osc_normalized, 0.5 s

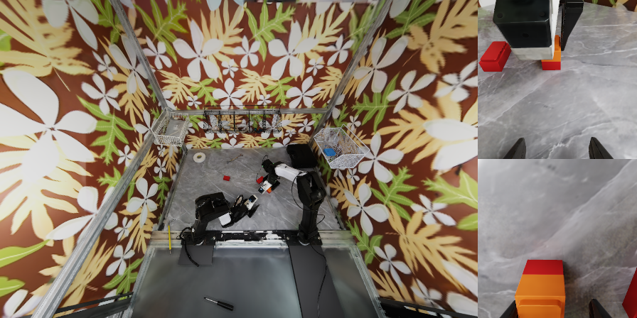R 321 -153 40, 0 -2 -100, 76 65 -1, 53. L 202 -39 46, 60 -72 -35, -77 -64 0, 51. Camera -138 52 922, 64 2 -77, 0 -100 -2

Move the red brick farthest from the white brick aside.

[0.086, 0.274, 0.247, 0.194, 0.107, -0.305, -0.16, 0.000, 0.000, 0.000, 0.000, 0.000, 0.000, -0.10]
